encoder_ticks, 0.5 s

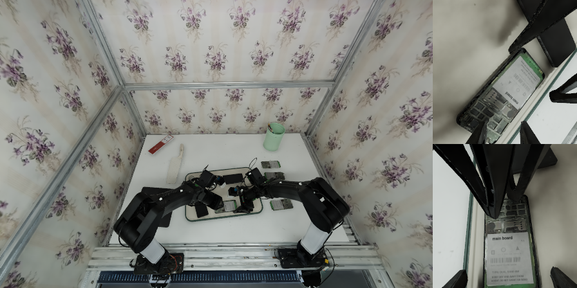R joints 30 101 48 -14 -41 -53, 238 -32 39, -7 72 -69, 100 7 -4, 76. L joints -37 93 51 -25 23 -6, 232 44 55, 5 -52 -85, -59 -70 39, 30. Camera -123 60 899, 67 -2 -75, -4 -100 -1
2392,3198,2592,1892,1577,1444,76,1622,3108,2626,1762,2307,1974,30

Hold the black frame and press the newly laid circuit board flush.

2381,3193,2574,1924,1547,1424,76,1618,3116,2632,1778,2321,1957,12
